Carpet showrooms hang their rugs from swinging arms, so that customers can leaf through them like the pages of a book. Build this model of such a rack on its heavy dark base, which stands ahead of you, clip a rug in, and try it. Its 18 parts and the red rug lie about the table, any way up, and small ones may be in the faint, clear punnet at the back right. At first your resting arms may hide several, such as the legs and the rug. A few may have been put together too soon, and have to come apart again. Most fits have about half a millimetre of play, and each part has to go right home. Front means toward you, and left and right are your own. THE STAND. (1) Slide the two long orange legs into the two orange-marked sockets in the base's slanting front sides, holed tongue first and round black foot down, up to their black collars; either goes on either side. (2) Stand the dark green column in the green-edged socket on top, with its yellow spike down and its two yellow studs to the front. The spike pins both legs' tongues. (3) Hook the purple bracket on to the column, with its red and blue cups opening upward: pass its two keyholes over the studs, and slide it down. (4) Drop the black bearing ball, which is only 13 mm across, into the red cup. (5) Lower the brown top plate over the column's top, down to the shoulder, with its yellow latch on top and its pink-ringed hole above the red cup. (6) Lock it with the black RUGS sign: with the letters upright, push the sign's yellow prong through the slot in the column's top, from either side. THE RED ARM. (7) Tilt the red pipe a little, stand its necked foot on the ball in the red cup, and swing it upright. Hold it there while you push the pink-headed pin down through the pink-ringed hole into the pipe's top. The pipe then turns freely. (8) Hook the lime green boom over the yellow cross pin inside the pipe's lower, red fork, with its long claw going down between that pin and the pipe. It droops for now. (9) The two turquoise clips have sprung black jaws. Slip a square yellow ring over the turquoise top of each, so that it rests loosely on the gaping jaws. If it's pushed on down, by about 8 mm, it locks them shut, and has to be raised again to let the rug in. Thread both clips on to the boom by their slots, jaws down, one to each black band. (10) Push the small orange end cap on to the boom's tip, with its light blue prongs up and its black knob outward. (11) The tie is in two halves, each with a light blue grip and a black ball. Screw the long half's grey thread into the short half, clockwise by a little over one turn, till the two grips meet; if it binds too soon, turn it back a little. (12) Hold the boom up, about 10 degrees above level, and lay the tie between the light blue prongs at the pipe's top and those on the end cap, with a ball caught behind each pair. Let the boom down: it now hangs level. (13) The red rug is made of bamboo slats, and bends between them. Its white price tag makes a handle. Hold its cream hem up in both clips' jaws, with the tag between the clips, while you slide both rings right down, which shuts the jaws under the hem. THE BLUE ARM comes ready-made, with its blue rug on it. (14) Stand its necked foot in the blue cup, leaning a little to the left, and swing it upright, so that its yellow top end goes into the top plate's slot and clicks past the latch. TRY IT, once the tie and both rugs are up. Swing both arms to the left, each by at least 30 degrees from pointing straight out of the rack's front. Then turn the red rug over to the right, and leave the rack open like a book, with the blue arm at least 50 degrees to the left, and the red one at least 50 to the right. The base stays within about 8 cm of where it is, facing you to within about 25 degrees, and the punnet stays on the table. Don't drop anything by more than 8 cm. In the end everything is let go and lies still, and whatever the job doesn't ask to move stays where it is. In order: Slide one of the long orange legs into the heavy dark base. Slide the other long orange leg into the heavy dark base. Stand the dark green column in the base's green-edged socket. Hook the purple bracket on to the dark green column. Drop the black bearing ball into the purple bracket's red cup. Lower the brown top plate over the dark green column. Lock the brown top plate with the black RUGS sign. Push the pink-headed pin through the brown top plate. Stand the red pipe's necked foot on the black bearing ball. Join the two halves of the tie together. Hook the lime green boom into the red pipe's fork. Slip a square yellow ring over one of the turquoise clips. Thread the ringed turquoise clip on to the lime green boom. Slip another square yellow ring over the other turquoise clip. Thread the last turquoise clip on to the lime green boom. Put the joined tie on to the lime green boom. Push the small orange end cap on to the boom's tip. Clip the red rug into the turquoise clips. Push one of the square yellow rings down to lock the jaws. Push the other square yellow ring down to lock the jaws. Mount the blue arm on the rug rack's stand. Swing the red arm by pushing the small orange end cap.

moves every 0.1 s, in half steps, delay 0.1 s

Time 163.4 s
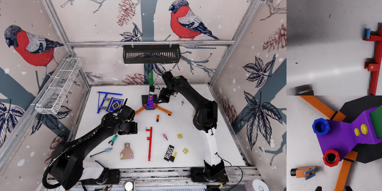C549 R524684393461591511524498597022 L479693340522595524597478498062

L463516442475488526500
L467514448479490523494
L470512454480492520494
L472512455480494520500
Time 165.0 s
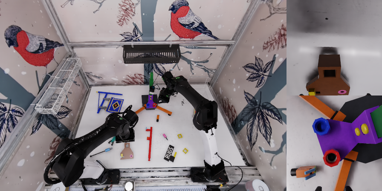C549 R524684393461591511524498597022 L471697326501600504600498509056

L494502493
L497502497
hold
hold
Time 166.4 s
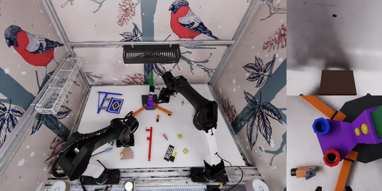C549 R524684393461591511524498597022 L470711325498600502600502509056

L503522508
L503522508
L502522505
L499524502
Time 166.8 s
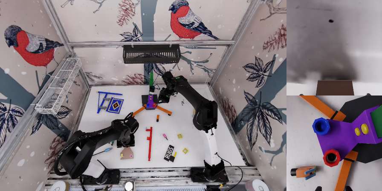C549 R524684393461591511524498597022 L470713325499600503600501509056

L499516502
L499510502
L499506502500500500460
L498504499500500500460
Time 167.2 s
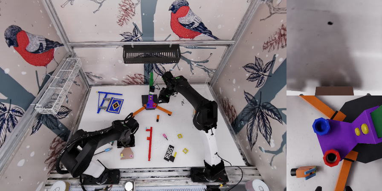C549 R524684393461591511524498597022 L470715326499600503600501509047

L498504499500500500462
L498504499500500500466
L498504499500500500466
L498504499500500500466
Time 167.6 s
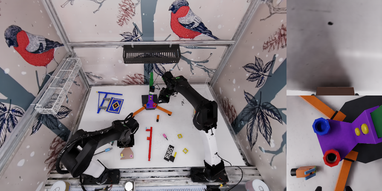C549 R524684393461591511524498597022 L470715326499600503600501509034

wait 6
R490500478494508513500 L499502497
R481500459489516524500 L499502497
R474494445486522535500 L499502497
R464470453493528545500 L497502497
R454460460498530549500 L498474499
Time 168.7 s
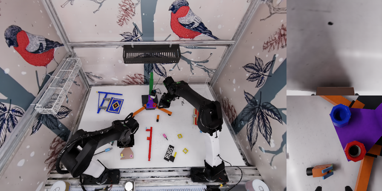C549 R524689384456590505531510595022 L470715326499600503600501509034

R449460462497530551500 L499446502499500497490
R447464463495528550500 L512430527504494486490
R448466465495528550500 L526416554510490474490
R454466479497522540500 L528432554510490472490
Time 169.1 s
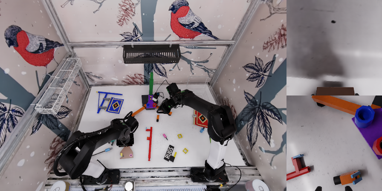C549 R521689374441580509542522588022 L470711327500600504599499511034

R456464480497522540500 L534442557510490467490
R457462478498522543500 L540446562510490463490
R464468477497518536500 L539450559511492466490
R462464476496520538500 L547444571515492461490
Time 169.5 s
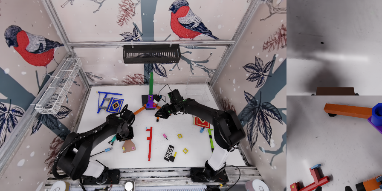C549 R518689367430571512548534581022 L472705335512599508597487519034

R460460477499522541500 L551446578515492456490
R466466478500518535500 L544452568515492463490
R464462477498520539500 L549446577516490459490
R461458480499524541500 L553440581518490455490
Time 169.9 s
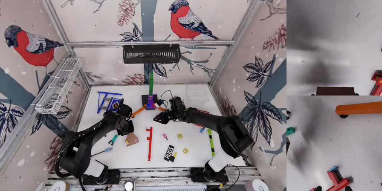C549 R515689361423562516551545573022 L476701343525596514593472524034

R469460482500520535500 L547444576515490461490
R468458483499520537500 L549440581518488460490
R470454493503524537500 L549438577518488460490
R473462488502524534500 L547438576518488460490
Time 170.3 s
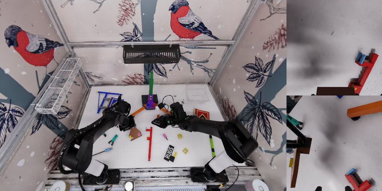C549 R512689354417552520550556566022 L480697351538591520586458528034

R478460499506518527500 L537444563517492468490
R481456509506518525500 L535446558516494470490
R484456510507518523500 L533446554515494472490
R484464502505516522500 L533446554514494473490
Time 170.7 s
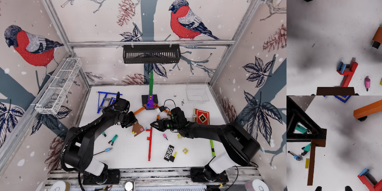C549 R510689350414544524549563560022 L483695357546585525580448530034

R485468500506514520500 L529446553514496473490
R487468505507514519500 L529448548515496476490
R489466506508512517500 L525450546514496478490
R488466508508512517500 L526450545513498480490
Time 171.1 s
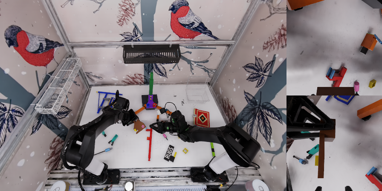C549 R509689348413540527548567556022 L485693361551581528575442532034

R489466506508512517500 L524450544513498480490
R491468505509510515500 L523450541513498480490
R491470509509508513500 L521452536513498482490
R494470513510508511500 L519454531511500485490
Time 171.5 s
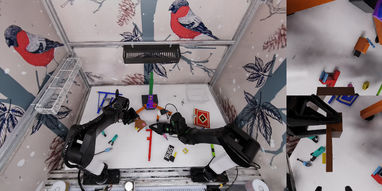C549 R508688346412537529547570554022 L486692364553579530572439533034

R494470513509506509500 L518458528512502488490
R493474510507506508500 L516460527512502488490
R494476508508504506500 L516460527512502488490
R494478508508504506500 L513464524509502489490
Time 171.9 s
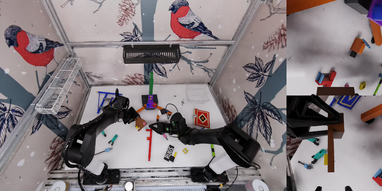C549 R508687347411535531546570554022 L487691365555577531571437532034

R497484507506502505500 L509476515508500493490
R498490505 L504490506
R499494502
L499502497
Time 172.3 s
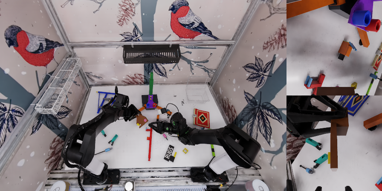C549 R507684348411532533545569556022 L489687368558574534568433529034

L498504495
L497504497
L497504497
L498504495
L498504495
L497504497
L499502497
